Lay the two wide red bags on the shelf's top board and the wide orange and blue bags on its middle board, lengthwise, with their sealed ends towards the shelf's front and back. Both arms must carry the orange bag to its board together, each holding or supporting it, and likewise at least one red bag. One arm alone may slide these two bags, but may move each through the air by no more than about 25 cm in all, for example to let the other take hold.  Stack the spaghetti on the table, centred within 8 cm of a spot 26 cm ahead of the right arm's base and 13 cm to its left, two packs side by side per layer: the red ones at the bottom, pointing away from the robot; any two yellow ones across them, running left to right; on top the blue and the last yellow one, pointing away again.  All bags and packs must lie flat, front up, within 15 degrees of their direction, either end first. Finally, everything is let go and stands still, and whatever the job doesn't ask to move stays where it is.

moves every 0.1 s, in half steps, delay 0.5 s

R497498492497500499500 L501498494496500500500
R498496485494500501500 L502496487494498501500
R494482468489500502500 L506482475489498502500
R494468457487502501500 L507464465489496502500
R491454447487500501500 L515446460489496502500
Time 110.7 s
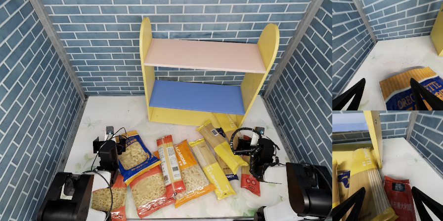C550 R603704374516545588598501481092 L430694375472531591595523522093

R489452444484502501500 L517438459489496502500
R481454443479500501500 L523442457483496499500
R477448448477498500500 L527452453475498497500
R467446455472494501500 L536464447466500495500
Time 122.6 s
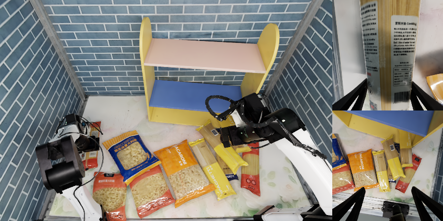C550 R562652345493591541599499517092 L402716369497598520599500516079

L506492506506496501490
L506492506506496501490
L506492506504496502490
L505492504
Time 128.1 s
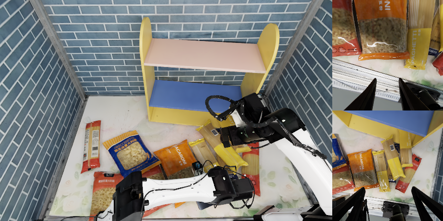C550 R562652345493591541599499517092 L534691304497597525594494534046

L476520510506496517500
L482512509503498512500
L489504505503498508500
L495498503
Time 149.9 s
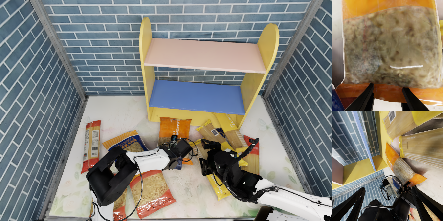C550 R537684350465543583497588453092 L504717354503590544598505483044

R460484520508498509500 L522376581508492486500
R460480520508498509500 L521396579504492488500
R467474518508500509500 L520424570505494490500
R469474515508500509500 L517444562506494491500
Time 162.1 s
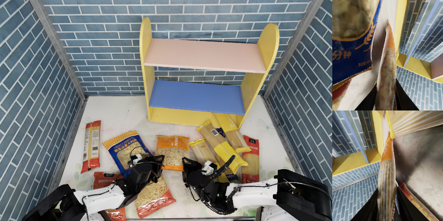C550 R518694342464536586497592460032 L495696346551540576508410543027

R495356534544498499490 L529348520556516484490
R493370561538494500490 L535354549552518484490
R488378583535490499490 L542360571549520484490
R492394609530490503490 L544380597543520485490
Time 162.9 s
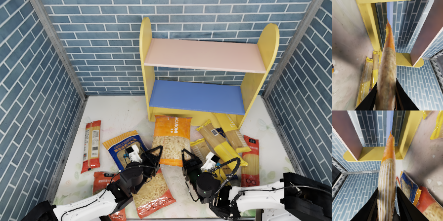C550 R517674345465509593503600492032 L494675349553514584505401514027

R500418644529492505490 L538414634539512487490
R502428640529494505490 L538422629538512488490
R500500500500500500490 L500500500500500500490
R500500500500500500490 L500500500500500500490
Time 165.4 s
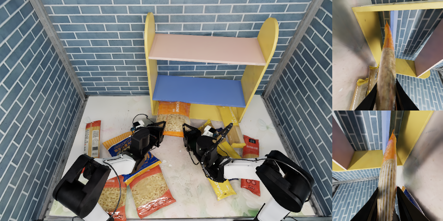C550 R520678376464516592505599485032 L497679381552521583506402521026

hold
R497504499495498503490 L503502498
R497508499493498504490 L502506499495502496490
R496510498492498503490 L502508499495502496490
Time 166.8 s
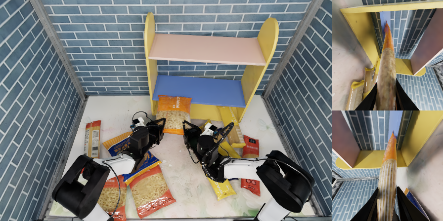C550 R520673377464510593506600492032 L497674382552514584506401513026

R501510497496500505490 L503506498
R502508499 L503504498
R502508499 L503504498
R502506499
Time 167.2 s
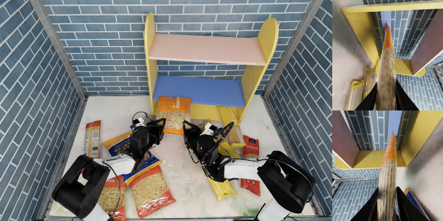C550 R520673377464511593506599491032 L497675382552515584505401514026

R499506498
R499506498
R500504493 L501500494
R500502488 L500498488502500499490
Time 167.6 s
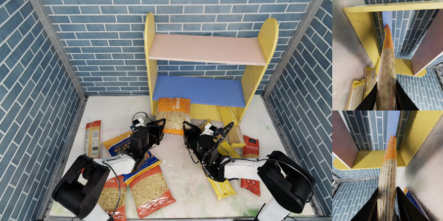C550 R520674377464512593506599490032 L497675382552516584505401516026

R502496477504502502490 L497492476506500499490
R504490465507504503490 L494486464508498497490
R503474456518502503490 L498470454520500497490
R502454454528500504490 L499448453530500495490
R505444471533500501490 L502438468535498495490
R507442481535500499490 L503436479537498496490
R504446491531498500490 L500440488531498497490
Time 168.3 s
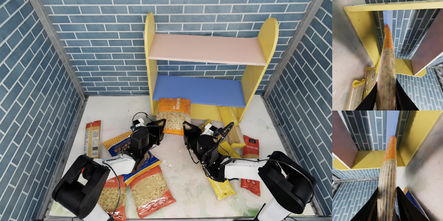C550 R521674376465513593506599489032 L498676381553516583505401516026

R503454493524498501490 L499448491526498496490
R501468494517498501490 L497464492520498497490
R501476494513498502490 L499472491515498498490
R501480494511498503490 L499476491512498500490
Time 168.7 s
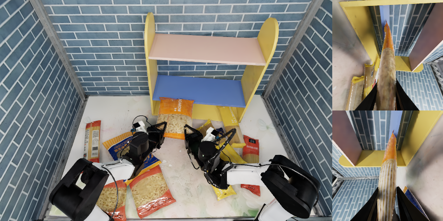C550 R522672371466507594507600495032 L499673377554510583504401510026

R500484496509498504490 L497480492512498500490
R500484496509498504490 L499480491511498498490
R500484496509498504490 L499480491511498498490
R500488496508498502490 L499484491509498499490
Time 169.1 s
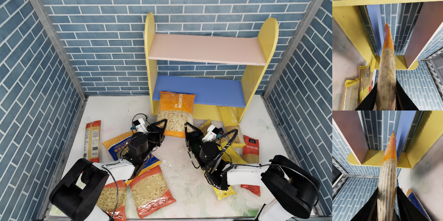C550 R522668371467500594508600503032 L499669377554503584502400502026

R500492496505498504490 L497490492507498500490
R500498496 L497494492
R500500496 L497496492
R500500496 L497498492
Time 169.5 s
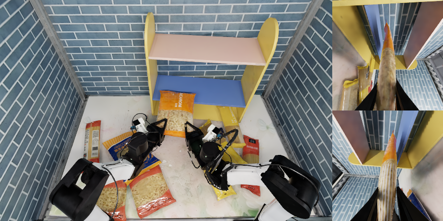C550 R522667371467498594509600505032 L499668377554501584502400500026

L496498493
L497498495
L495496496
L498496497
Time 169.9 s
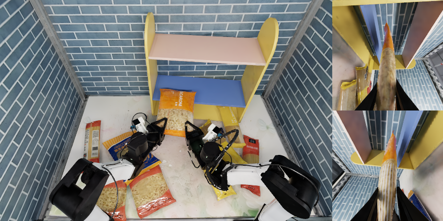C550 R522665371467496594509599507032 L499666377555499584502400497026

L499496498
hold
hold
hold
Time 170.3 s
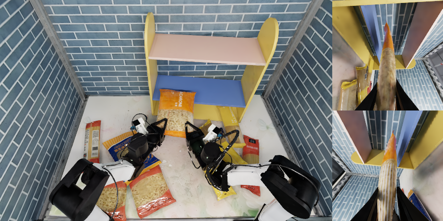C550 R522666371466496594509599508032 L499666376554498584502400497026

R501502509498498501490 L503500508
R500502519 L506500517
R499504540500494500490 L511502540
R497504560500492500490 L517502565497502499490
R502504586499492498490 L522504592
R505500598501494497490 L525500605
R507502602500494496490 L526504606
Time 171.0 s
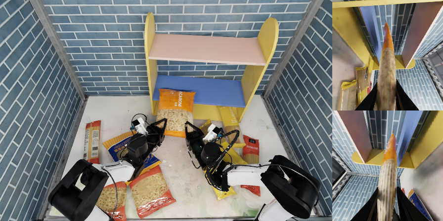C550 R522665371465495594508599508032 L499666376554498584502400496026

R507508602498494497490 L524508607494502499490
R507510599495496496490 L525512605493502497490
R506514597495496496490 L524516603493502497490
R508520592495498496490 L521522598493502497490
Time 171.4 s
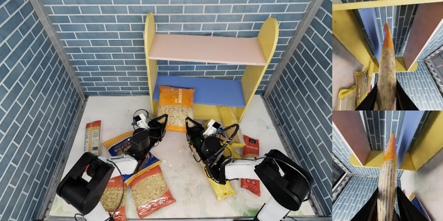C550 R523666380464495593506600508032 L500667384553498585504400496026

R507526587493498497490 L519526592493502497490
R506538574492498498490 L516540579491502496490
R507544564492500498490 L514548569489502497490
R503554547490500499490 L510558550489500497490
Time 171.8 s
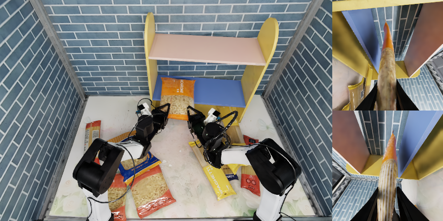C550 R526666396463493593505599509032 L503667400552497585504400495026

R503560536490500499490 L508562540490502495490
R500556523492502498490 L507558526491502496490
R500548519493502497490 L506548522492502495490
R500538514493502497490 L503538517492502495490
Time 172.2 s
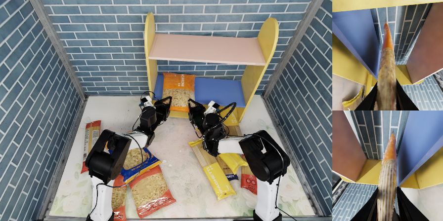C550 R529670409463493593505600509032 L505670413552498586504400495026

R501538513491502496490 L505540516491502496490
R500536512490502495490 L504538514488502496490
R500536512490502495490 L504536514488502496490
R500536512490502495490 L504536514488502496490
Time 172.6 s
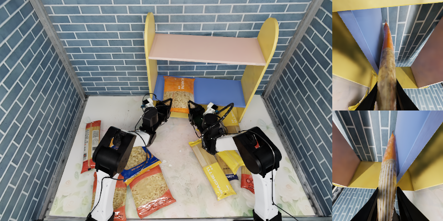C550 R529678413463496593504600506032 L506678417551501586505400498026

R500536512488502496490 L504536514488502496490
R500536512488502496490 L504536514488502496490
R500536512488502496490 L504536514488502496490
R499534510488502496490 L502536511486500497490
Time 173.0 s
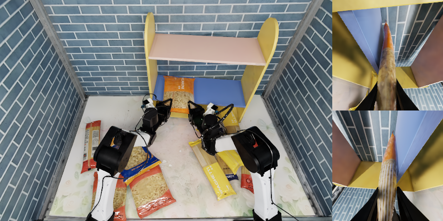C550 R529678413463495593504600507032 L506678417551499586505400497026

R497534507488500496490 L500534507487500498490
R496534505488500496490 L498534504487500498490
R495534503489500497490 L499532503488500500490
R496534500489498497490 L498530501488500500490
R496534500489498497490 L498530501489498502490
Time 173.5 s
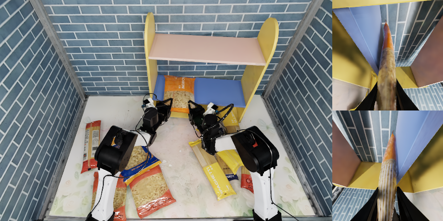C550 R530678414464494593504600508032 L507679418552498585504400496026

R496534500489498497490 L497528499490498504490
R496534500489498497490 L497528499490500504490
R496534500489498497490 L497528499490498504490
R496534500489498497490 L497526499492498505490
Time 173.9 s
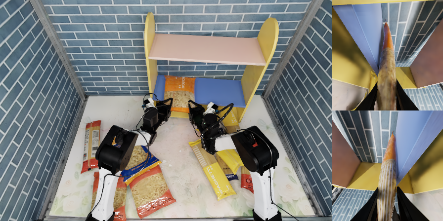C550 R530678414464495593505600507032 L507679419552498585501400497026

R496534500489498497490 L497526499492498505490
R496534500489498497490 L497526499492498505490
R496534500489498497490 L497526499492500505490
R496534500489498497490 L497524499492500505490
R496534500489498497490 L497524499492498505490
R496534500489498497490 L497524499492500505490
R496534500489498497490 L497524499492500505490
R496534500489498497490 L497524499493500504490
R496534500489498497490 L497522499493500504490
R496534500489498497540 L497522499493500504540
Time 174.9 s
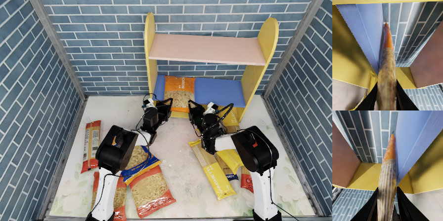C550 R530678414464495593505600507032 L507679419552498585500400498026

R496534500489498497540 L498522501493500504540
R496532500489498497540 L497518499496498505540
R499504498496500498523 L488490507509494504529
R499500498498500497518 L488486507511492503524
R499492498503500498507 L487474510514492500511
R499484498 L486464511516492499500
R499484498 L486464511515492498500
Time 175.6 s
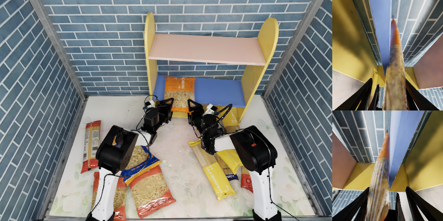C550 R530682414464499593504600503072 L508684418555505584501400505066

R499484498 L487464510515492498500
R499484498 L489466509514494496500
R499484498 L490472506511496495500
R502486499 L493478504507498496500
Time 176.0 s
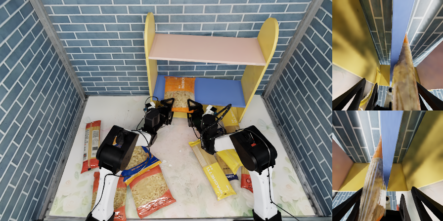C550 R530685414463502593505600500091 L509687417555509583504400508091

R502486499 L497486502
R502486499 L500494500
R502488499 L500496500
R502490499
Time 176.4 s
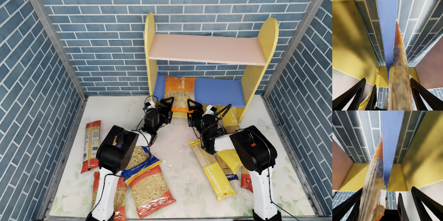C550 R530685414463502593506600500091 L508685418554505584504400504091

R502494499
R508492486 L493494488502500499500
R513488475 L486490478
R522486449503502501500 L472486454503500498500
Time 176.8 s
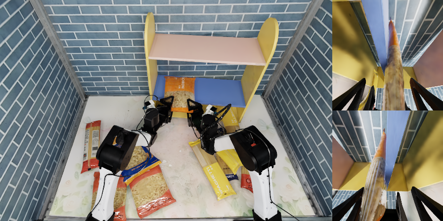C550 R529684414463501593506600501091 L508683418553503585503400501091

R530476430505502504500 L460468435507500496500
R539476415504502500500 L448452424509500499500
R544478412504502495500 L440452422509498504500
R565490422504504469468 L438464437518498533468
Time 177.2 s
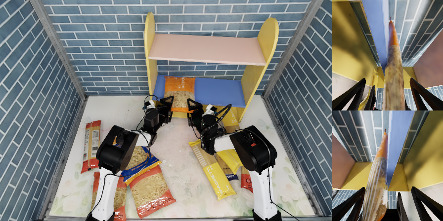C550 R530684414463500593506600502091 L508684417553503585503400502091

R582502435504506446468 L441480450525496560468
R618514455502510412483 L439492474536494600483
R647532472499514385500 L436508488538488629500
R664534480498518372500 L430512501540480647500
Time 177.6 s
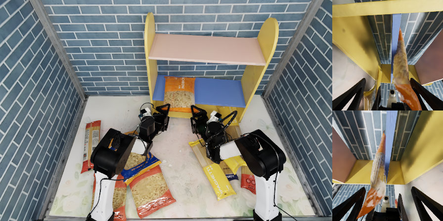C550 R534684402462502593507600500091 L502687407552507585505400505092

R663538481498518367500 L424512507540476652500
R660542481493518368500 L429520504534476646500
R660540481493518370500 L437524501529478637500
R654538482491520383500 L451526509523482613500
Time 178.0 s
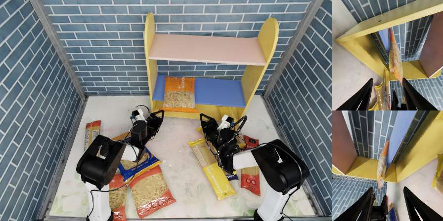C550 R547681391467507594532595504060 L493684399548510587533406493061

R649536485492522397500 L466524517519488592500
R618540497494518422500 L482536535511492564500
R595542512498514440500 L491546550506494543500
R556564526494508464500 L500534557503496524500
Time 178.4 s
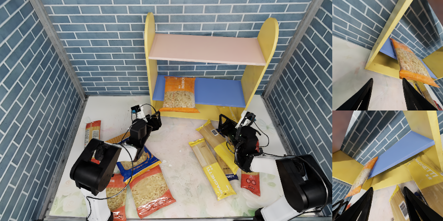C550 R574679390488516598581559500060 L483684401528517594585450484061

R533574534493504481500 L503516550506498513500
R517554534495502492500 L498500534506498506500
R516528533 L494496525504498502500
R514504522 L493494516
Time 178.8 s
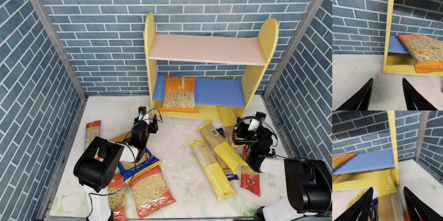C550 R596682389508517598598514489060 L479690404516519597599491486061

R513500513 L496494512
R512502509 L496498509
R511506507 L495500508
R511508507 L495500508
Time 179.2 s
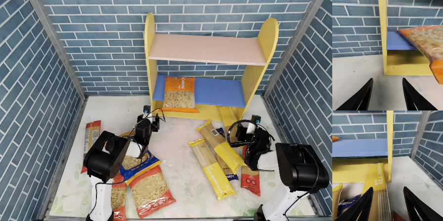C550 R600695392511523597599502488060 L480694409514520597599499486061

R511510507 L495500508
R510510505 L499502506
R508506502 L499504503
R504502500 L502506499
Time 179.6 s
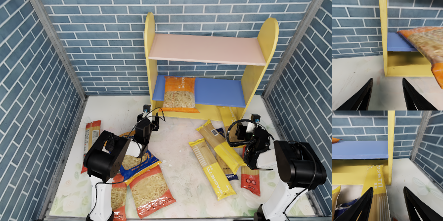C550 R600694394512520597599501488060 L480693410514519597599499486061

L502504499
hold
hold
hold
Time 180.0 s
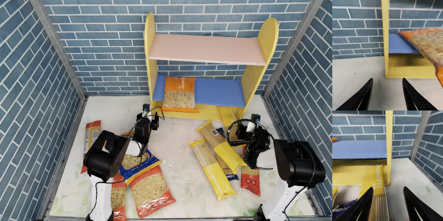C550 R601695394512521597599501487060 L479693411513518597599499487061

hold
hold
R501500509500500500485 L503504508498500501484
R503500517499500498485 L502504515499500503484
